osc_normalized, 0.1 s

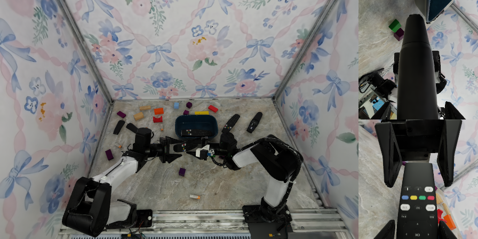R 281 22 133, 17 98 -7, 74 -8 67, 44. L 259 72 166, 19 -93 -31, 70 -9 71, 62. Camera -118 68 882, 61 0 -80, -3 -100 -2

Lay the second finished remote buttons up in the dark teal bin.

[0.000, 0.000, 0.000, 0.003, 0.005, -0.004, 1.00, 0.000, -0.002, -0.003, -0.004, 0.003, -0.007, -0.31]
